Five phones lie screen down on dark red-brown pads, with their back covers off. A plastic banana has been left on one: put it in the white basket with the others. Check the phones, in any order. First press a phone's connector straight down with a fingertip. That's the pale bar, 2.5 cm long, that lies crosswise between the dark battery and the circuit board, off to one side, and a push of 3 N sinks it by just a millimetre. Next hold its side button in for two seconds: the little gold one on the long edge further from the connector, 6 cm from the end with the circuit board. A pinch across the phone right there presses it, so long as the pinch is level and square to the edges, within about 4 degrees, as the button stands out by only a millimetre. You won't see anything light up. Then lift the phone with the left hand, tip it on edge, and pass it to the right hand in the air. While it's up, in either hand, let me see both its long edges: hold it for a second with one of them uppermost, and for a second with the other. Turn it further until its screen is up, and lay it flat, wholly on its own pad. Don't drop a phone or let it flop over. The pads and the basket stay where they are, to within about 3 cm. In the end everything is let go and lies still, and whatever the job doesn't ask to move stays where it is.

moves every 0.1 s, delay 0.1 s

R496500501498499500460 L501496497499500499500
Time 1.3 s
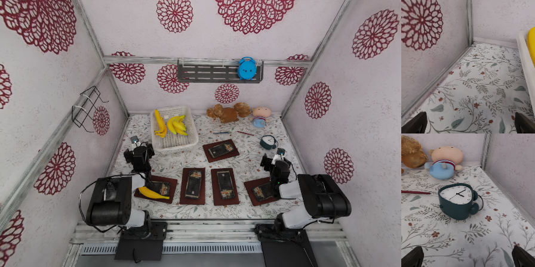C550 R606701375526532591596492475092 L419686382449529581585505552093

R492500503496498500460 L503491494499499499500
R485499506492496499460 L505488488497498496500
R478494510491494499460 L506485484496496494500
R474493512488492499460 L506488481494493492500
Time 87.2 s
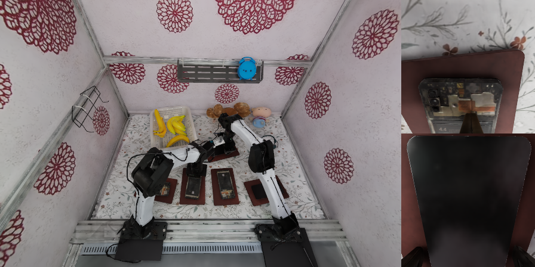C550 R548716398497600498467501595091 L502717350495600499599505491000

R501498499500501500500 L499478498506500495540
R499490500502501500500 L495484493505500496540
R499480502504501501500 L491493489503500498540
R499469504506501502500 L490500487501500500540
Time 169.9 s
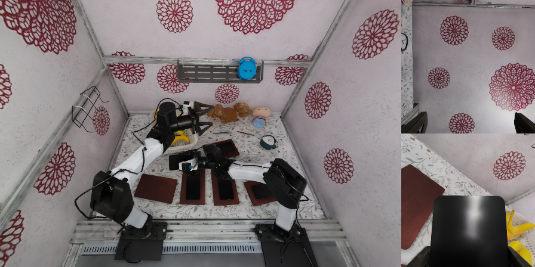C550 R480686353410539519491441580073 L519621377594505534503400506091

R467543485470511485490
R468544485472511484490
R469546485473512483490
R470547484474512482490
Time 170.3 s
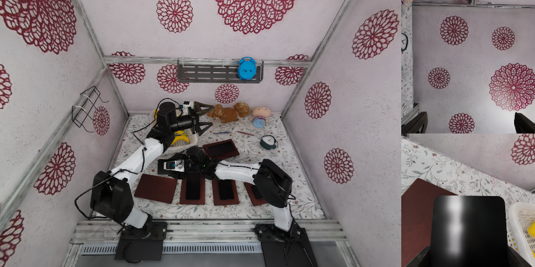C550 R467691346416552515493463593073 L519621377594505534503400506091

R471549483475512482490
R474549483477512481490
R476550483479513481490
R482549485482512482490
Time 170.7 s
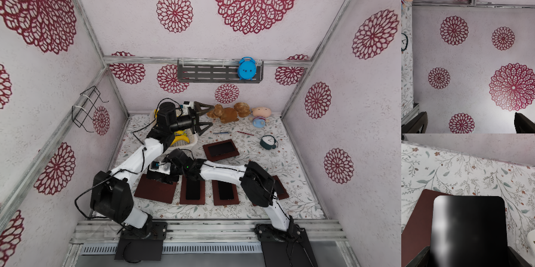C550 R455696340424564511500482598073 L519621377594505534503400506091

R486548487484511483490
R492546489487509484490
R495543492489508485490
R498540493491506486490
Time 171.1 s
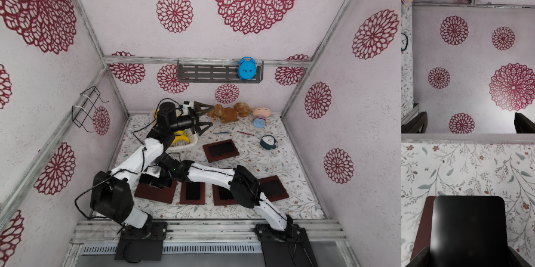C550 R448701336431572510507493600073 L519621377594505534503400506091

R499538492493505488490
R500536492494504489490
R501535492495503490490
R501534494495502491490
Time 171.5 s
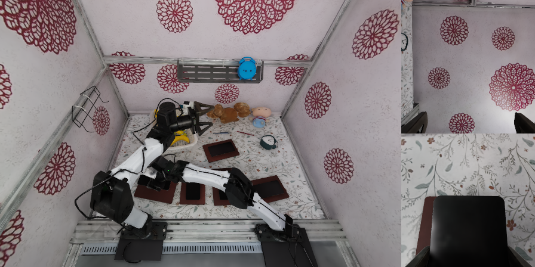C550 R446704335436576510511497599073 L519621377594505534503400506091

R501534495496502491490
R502534495496501492490
R503535495497501492490
R504533494497500493490
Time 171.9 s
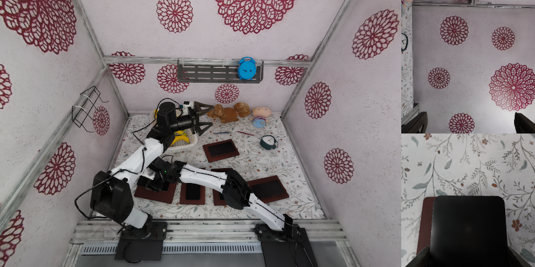C550 R446706334439579509513499599073 L519621377594505534503400506091

R503530495498500494490
R503526496498500495490
R502524497498500495490
R502524497498499495490
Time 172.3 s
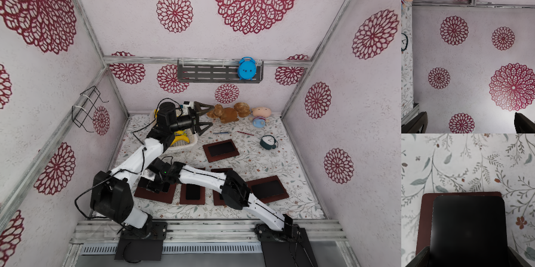C550 R446708334440580509514499599073 L519621377594505534503400506091

R502524497498499495490
R504523496498499495490
R504517496499499496490
R502507497
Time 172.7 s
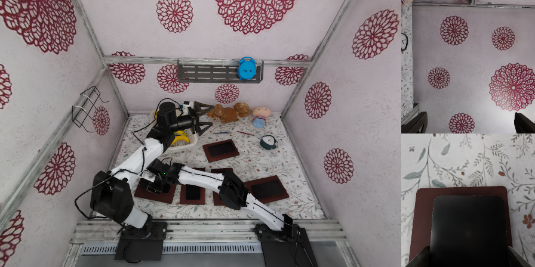C550 R446713333443582507514500599073 L519621377594505534503400506091

hold
hold
hold
hold
hold
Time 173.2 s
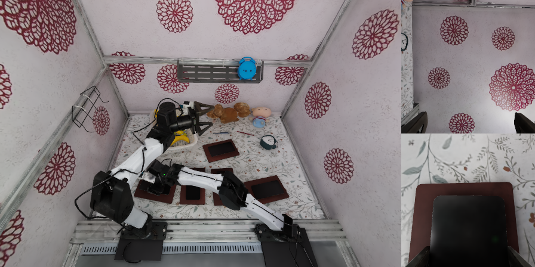C550 R447714333444583507513501599073 L519621377594505534503400506091

R499497501
R498496502
R498495502
R498495501
R495497499
R492500496500498501490
R493502497
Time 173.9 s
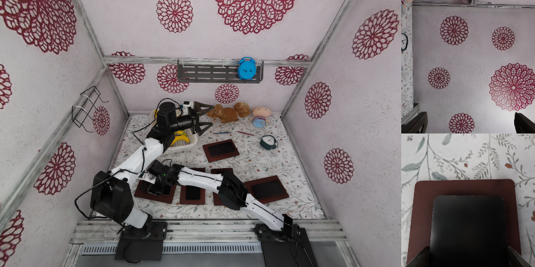C550 R447714333444583507513500599073 L519621377594505534503400506091

R494507497499499499490
R499515496498499497490
R501519496498499496490
R504520495498499495490
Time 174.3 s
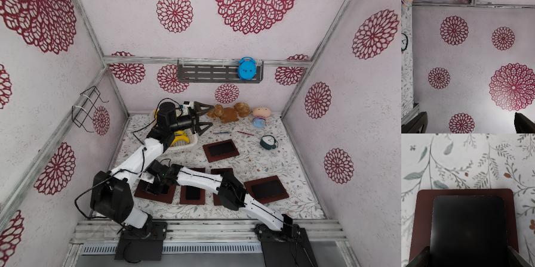C550 R445715333443582507512500599073 L519621377594505534503400506092

R504518495498499496490
R504517495498500496490
R504518495498500496490
R504520495498500495490
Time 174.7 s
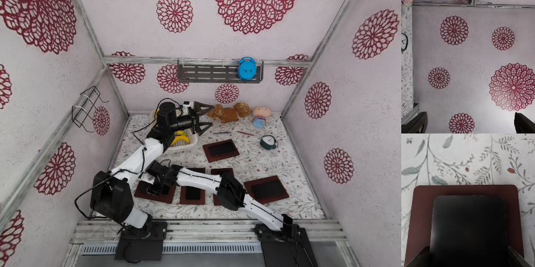C550 R445716333444582507512500599073 L519621377594505534503400506092

R505523496497500495490
R505522496498500495490
R504517497498500496490
R505517497498500496490
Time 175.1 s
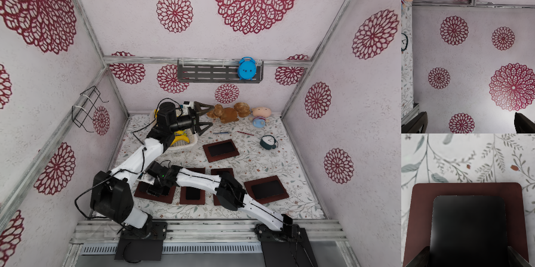C550 R445717332444583507512500599073 L519621377594505534503400506092

R505517497498500496490
R504518497498500496520
R504518497498500496520
R505517497498500496518
R504517492497499496500
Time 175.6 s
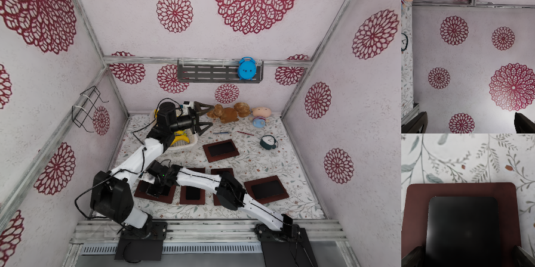C550 R445717334444583508513499599091 L519621377594505534503400506092

R504517492497499496500
R504517492497499496500
R503514492497499497500
R503511492498499497500
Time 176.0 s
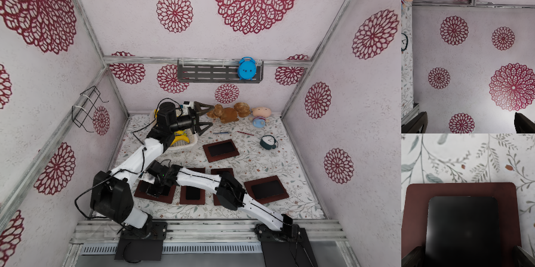C550 R445717334444583508513499599091 L519621377594505534503400506092

R502503493498499498500
R500495494499499500500
R499485494499499502500
R498474494500499504500
R497463495501499505500
R496453495501499507500
R497449495501499507500
R498446495501499507500
R499444498502499507500
R500442503502501507500
R499443506503501508500
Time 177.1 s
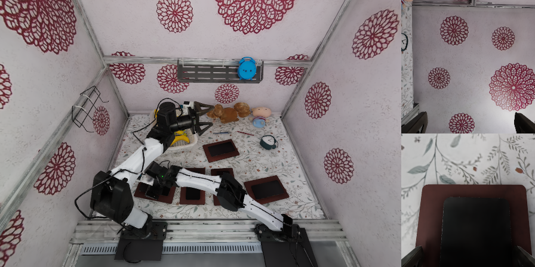C550 R445715331444583505510501599091 L519621377594505534503400506092

R498444507503501509500
R497443508504501509500
R497443508504502510500
R496444508504502510500
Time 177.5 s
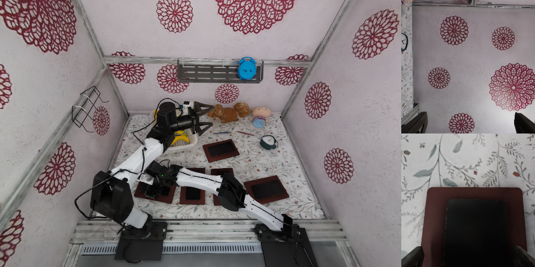C550 R445713330443582505510501599091 L519621377594505534503400506092

R496443509504502510500
R497447509504502510500
R497449509504502509500
R497450509504502509500
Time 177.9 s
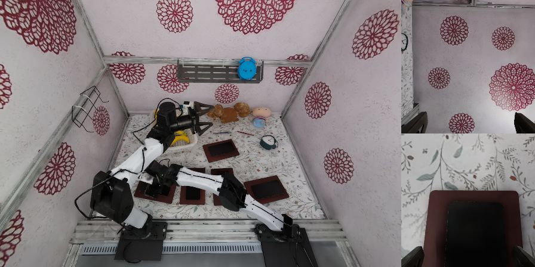C550 R444711330442582505510500600091 L519621377594505534503400506092

R497451508504502509500
R497451508504502509500
R497451509504502509500
R497455508504502508500
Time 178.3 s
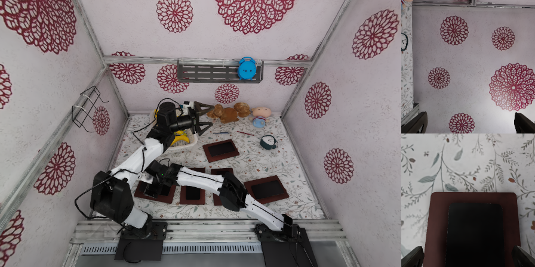C550 R444708331441581506510500600091 L519621377594505534503400506092

R498466505503501506500
R499482504502501504500
R500497503
R502506502
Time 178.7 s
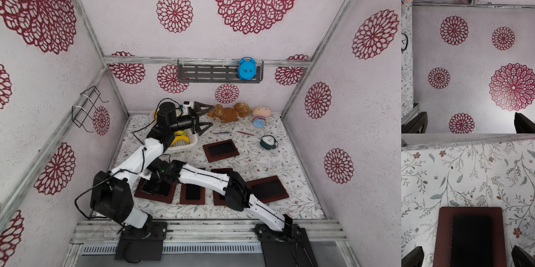C550 R442697331435575508510498599091 L519621377594505534503400506092

R503508502
R502506502
R501502502
R501502501
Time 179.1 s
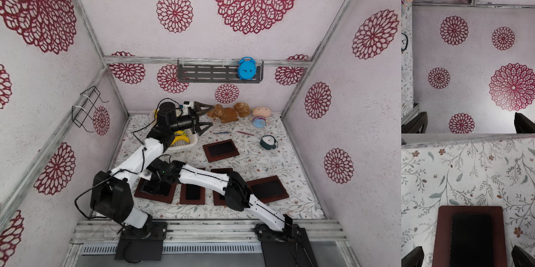C550 R443698331436576508510498599091 L519621377594505534503400506092

R501502501
R500501501
R500501501
hold
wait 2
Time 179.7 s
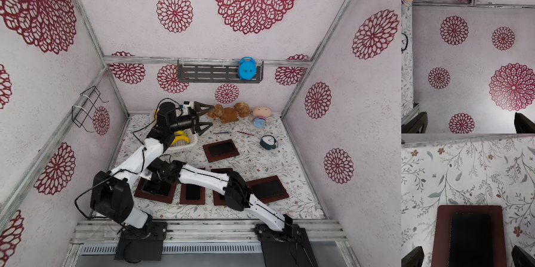C550 R443699331436576508510498599091 L519621377594505534503400506092

hold
hold
hold
hold
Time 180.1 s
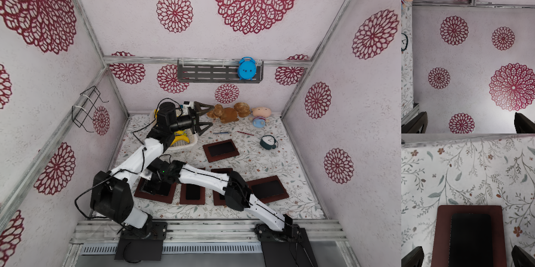C550 R443699331436576508510498599091 L519621377594505534503400506092

hold
hold
hold
hold
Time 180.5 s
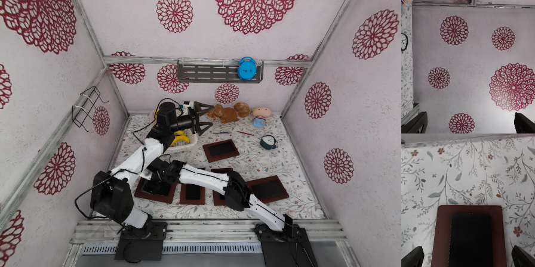C550 R443699331436576508510498599091 L519621377594505534503400506092

done
